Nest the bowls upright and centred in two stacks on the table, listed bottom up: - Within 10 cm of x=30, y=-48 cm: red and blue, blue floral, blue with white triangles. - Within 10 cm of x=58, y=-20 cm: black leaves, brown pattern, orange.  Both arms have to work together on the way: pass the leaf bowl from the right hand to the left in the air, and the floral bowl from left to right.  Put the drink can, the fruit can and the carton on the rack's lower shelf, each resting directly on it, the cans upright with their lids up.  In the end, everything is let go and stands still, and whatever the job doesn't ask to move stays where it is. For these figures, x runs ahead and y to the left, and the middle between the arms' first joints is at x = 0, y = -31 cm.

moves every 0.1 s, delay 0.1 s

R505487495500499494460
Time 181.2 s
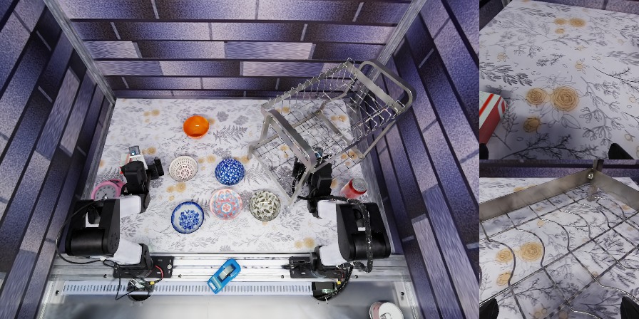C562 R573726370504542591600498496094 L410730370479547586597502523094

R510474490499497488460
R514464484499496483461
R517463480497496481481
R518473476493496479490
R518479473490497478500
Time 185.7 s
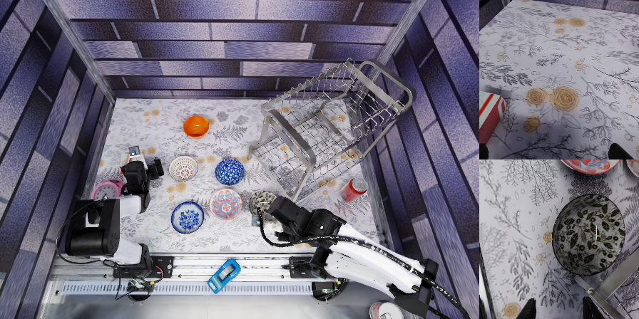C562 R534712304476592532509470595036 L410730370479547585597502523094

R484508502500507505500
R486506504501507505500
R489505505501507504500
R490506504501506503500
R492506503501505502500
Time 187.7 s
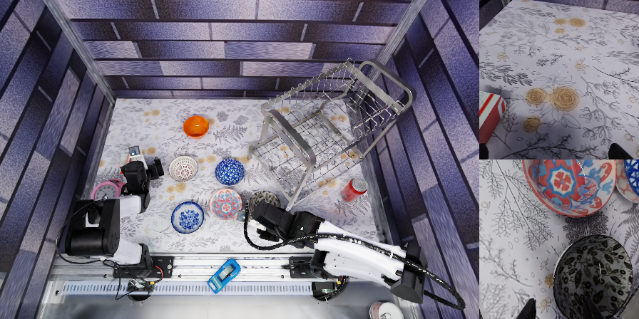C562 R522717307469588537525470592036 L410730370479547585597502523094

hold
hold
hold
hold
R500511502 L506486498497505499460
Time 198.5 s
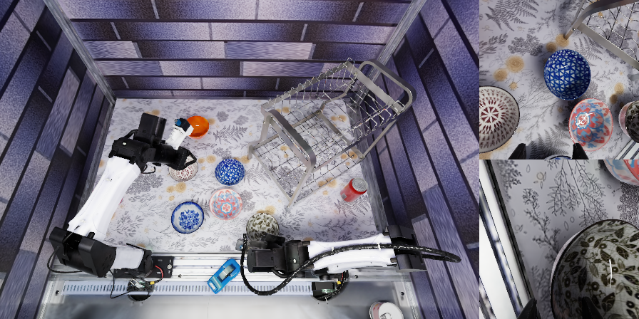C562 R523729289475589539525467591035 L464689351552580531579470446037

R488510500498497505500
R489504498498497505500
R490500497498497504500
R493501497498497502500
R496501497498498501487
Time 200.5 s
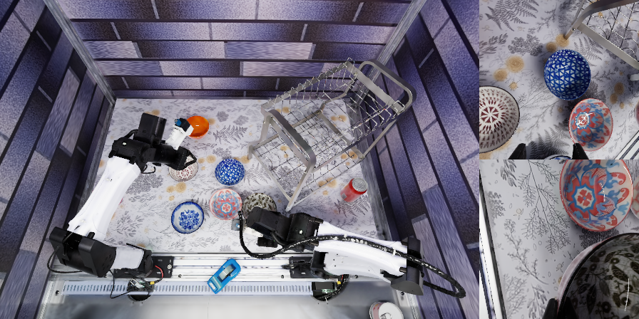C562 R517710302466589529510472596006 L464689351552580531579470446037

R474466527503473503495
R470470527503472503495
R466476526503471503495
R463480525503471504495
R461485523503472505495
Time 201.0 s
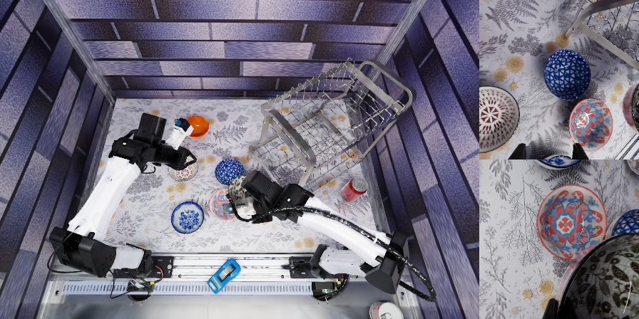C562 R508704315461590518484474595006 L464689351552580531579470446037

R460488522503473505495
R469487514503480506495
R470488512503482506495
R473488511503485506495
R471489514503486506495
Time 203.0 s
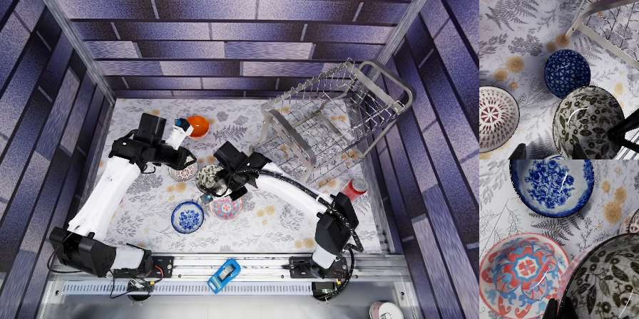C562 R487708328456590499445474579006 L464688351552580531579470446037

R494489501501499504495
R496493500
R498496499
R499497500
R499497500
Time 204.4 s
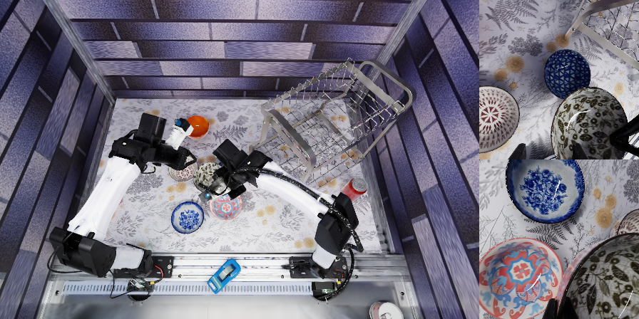C562 R485705328453588499445471578006 L465689351552580531579470446037

L507525495501500500500
L506523496
L505516499503499499500
L505515500503499499500
L504514499
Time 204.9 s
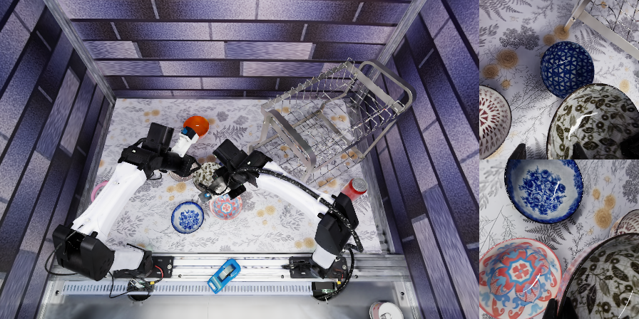C562 R485705328452588499445471578006 L467698349552580530578470445037

L502511500
L502509499
R501502500 L501508499
L501509497
L501510497
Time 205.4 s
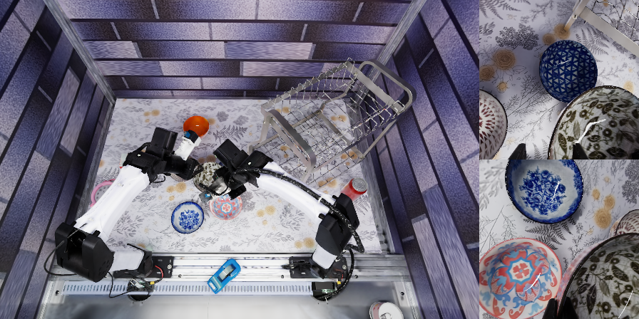C562 R485705328452588499445471578006 L469702349552580531578470445037

L501509497
L500506498
L499504498
L499503498
L498503497
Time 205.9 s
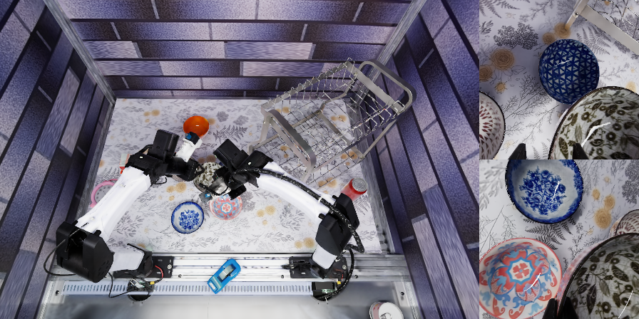C562 R485705328452588499445471578006 L470704349552579531578470445037

L498503497500499501486
L498503496500499501486
L499503497500499501470
L499502498500499500477
L499501500500500500493
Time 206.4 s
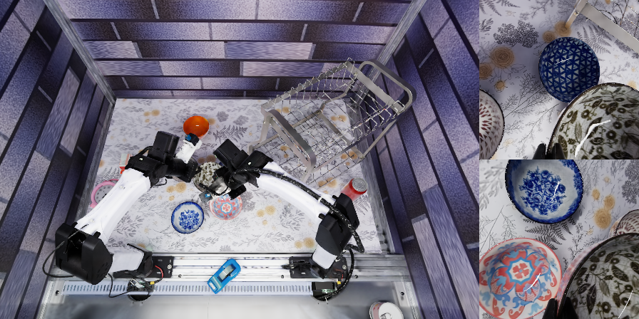C562 R485705328452588499445471578006 L470704348552579532579470446005

L498502501
L499502501
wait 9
R500501500499500499525
R500501499499500500525
R500501500500500500518
L500496500500497499496
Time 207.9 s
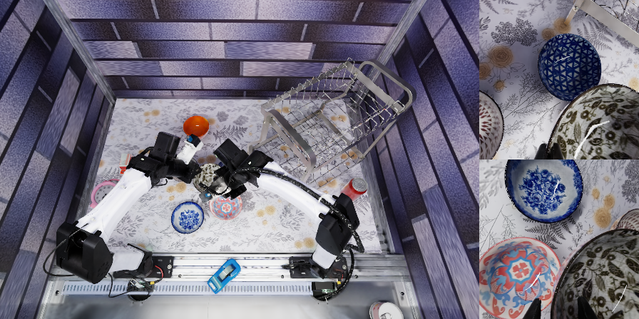C562 R485705328452588499445471578029 L470706347551580530577472443005

R502487495 L500494501500496498496
R505473491 L500494501500496498496
R505471491 L501494501500497498496
R511471484501501498507 L501494501500498498496
R519476477502503495507 L501494501
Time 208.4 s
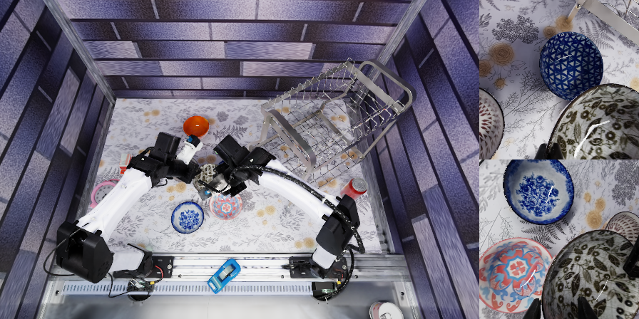C562 R485699328450587500446469578030 L469706347551581530578471445005

R524490472505506492500 L501494501
R526502470509508491500 L501494501
R527521474510510489500 L501494501
R525533482512512488500 L501496501
R519536490513513489500 L499492514501494499496
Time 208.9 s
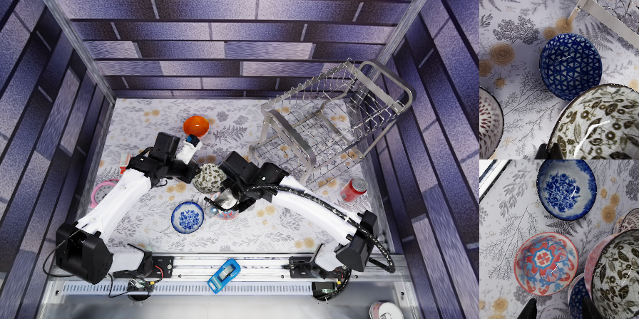C562 R493697316458590507445468577035 L469706347551580531579471446005

R516535493515514490500 L497488527501487499496
R514532496516514492500 L495487539501481500496
R514531497517514493500 L495493546500477501496
R514531498517514493500 L495501548498475501496
R514531498517514494500 L496504549499473501496
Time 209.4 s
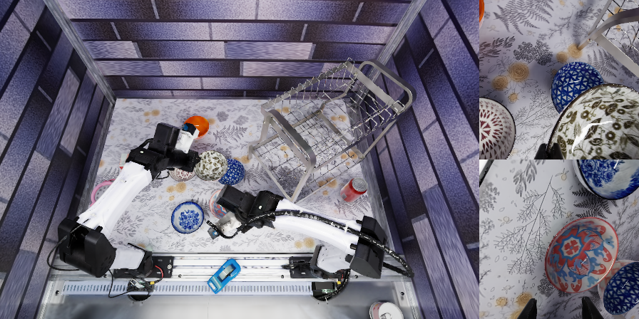C562 R500713309473593523448466578035 L469700357546579540586470459005

R509519502513511497500 L498506550500472501496
R506507506510509499500 L501507551501472501496
R502497509507507502500 L504510550501472500496
R502498507506505501500 L508512549502472500496
R502499504505503500500 L509515547502472500496
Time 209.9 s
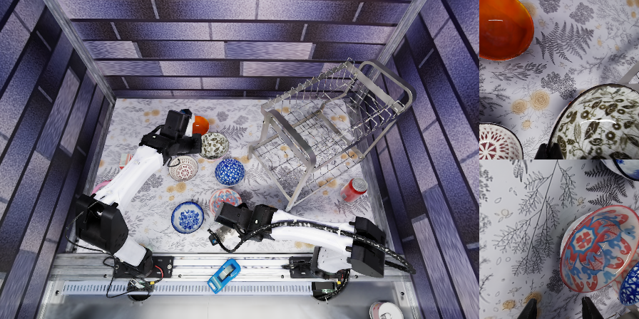C562 R502719308479592533452461579035 L468702374531581550595470490005

R503499503504503500500 L510517546503471501496
R503500502503502500500 L511520545503471501496
R503500501 L511522543503471501496
R502501500 L507516531503479502496
L505516527504481502496
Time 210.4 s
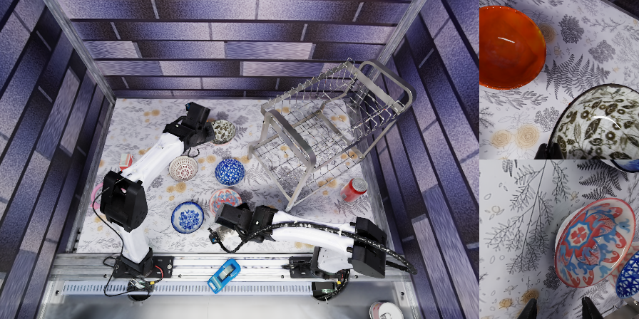C562 R503719309480590538455457578035 L474709389514582556593470520005

L504516523503482502496
L506517525503483503496
L505517518502487503496
L502518512501489504496
L501517509500490505496
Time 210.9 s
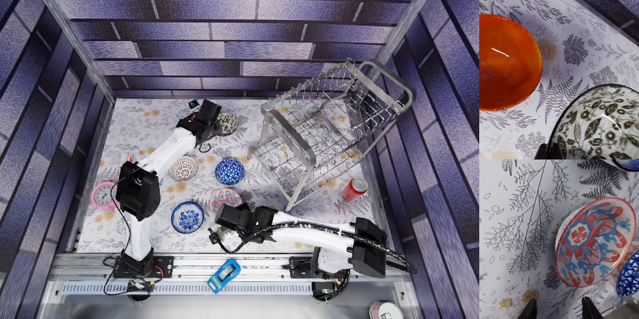C562 R503719309480590538455457578035 L477713397506580559588468535005

L502515511501490505496
L503515511501491505496
L501516508500492505496
L501516507500493505496
L500517507500493505496
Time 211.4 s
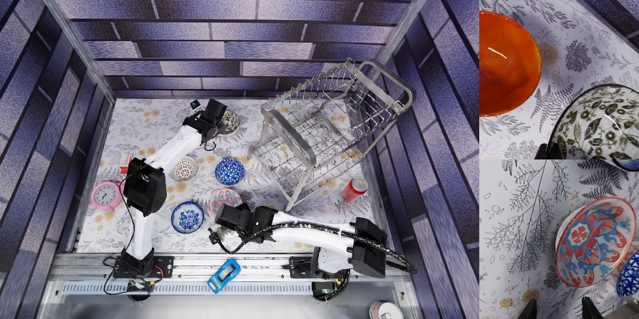C562 R503719309480590538455457578035 L479715400501580559584468543005

L500516506500494505496
L500514505500495506496
L499512503501496506496
L499510502501497506496
L499510501501498506496
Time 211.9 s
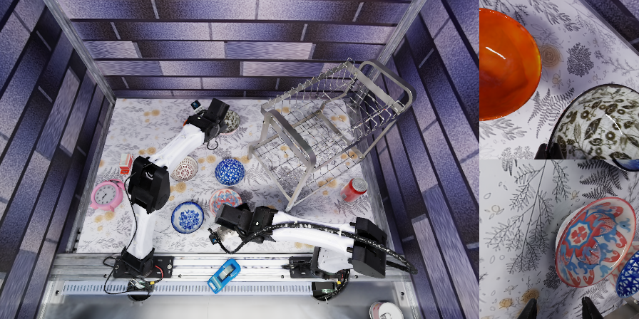C562 R503719309480590538455457578035 L479717402498581559582468547005

L498510501501498505496
L498510501501498505496
L499510501500498505496
L499510502500499504496
L499506502
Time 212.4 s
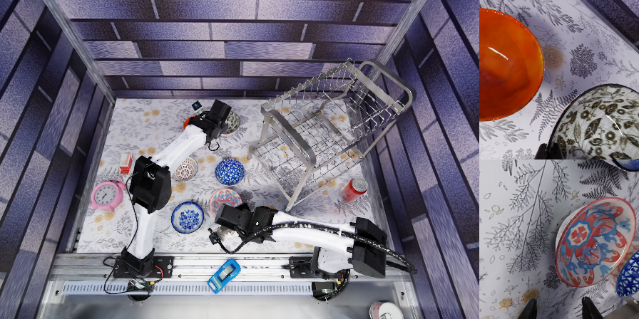C562 R503719309480590538455457578035 L479719401494580559583471548005

L499499502
L499494502
L500494502
L500495501
L501495501
L501495501
L500495501
L500495501
L500495501
L500496500
L500496500
L500496500
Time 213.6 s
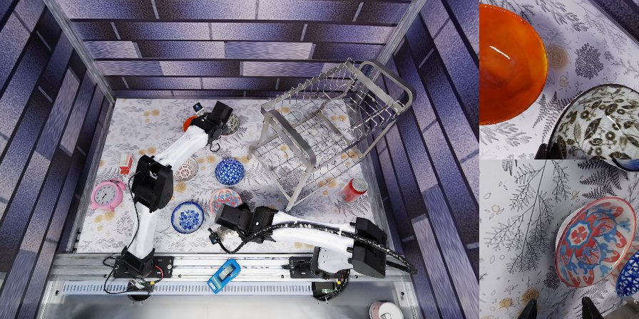C562 R503719309480590538455457578035 L479721402493580559583472548005

L500496500
L500496500
L500496500
L500496500
R495512502 L501508500502500501496
R489524504 L501520500504500503496
R486534507 L499528500504500504496
R484539510 L498534498503500505496
R486533512 L500530499502500504496
R487525512 L501526501502500503496
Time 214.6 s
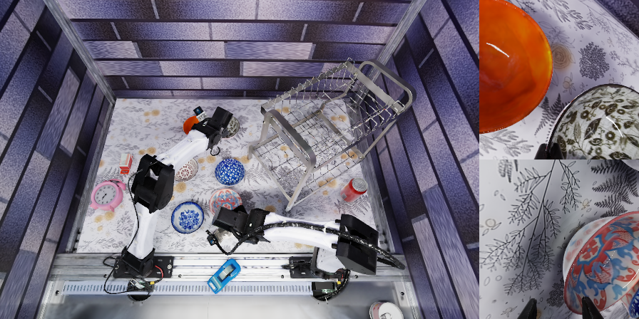C562 R500728310481591537453458578035 L478726402491578562584472547005

R491515511 L501521501
R495509508 L499521499
R497507505 L498522496498500503496
R499507504 L497524495497500504496
R501507503499501498486 L497524494496499504518
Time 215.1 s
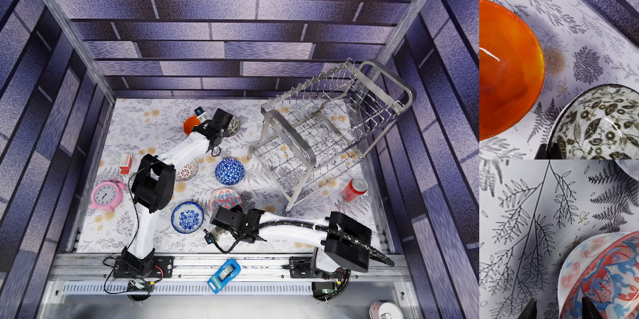C562 R497732312478590538454456577035 L479726404493575565583469545005

R502508503499501498486 L497523494497499504518
R502507503499501498470 L497522494496499503514
R501504502500501499478 L497524492495500503500
R501502501500500499493 L493508490494500503500
R503504498 L490493487494500503500
